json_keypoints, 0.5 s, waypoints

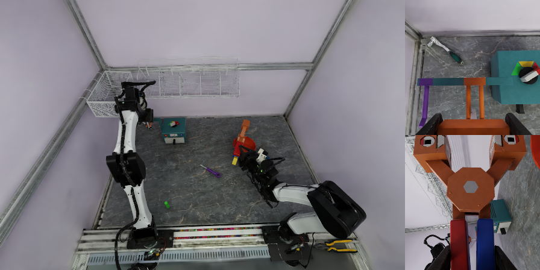R 351 -131 171, 91 41 -4, -9 10 -99, 41. L 537 362 234, 58 1 -82, 0 -100 -2, 65. Camera -106 77 873, 63 -2 -78, -3 -100 0
{"right": {"points": [241.2, -180.1, 176.5, 353.3, -134.0, 201.4, 347.8, -127.9, 141.5]}, "left": {"points": [468.2, 360.8, 331.6, 537.3, 319.7, 232.8, 537.5, 405.0, 234.3]}}

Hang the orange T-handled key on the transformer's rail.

{"right": {"points": [242.0, -184.3, 163.3, 349.4, -131.4, 176.7, 348.5, -128.5, 156.9]}, "left": {"points": [479.8, 358.4, 306.9, 544.4, 324.4, 205.3, 544.0, 394.8, 205.9]}}
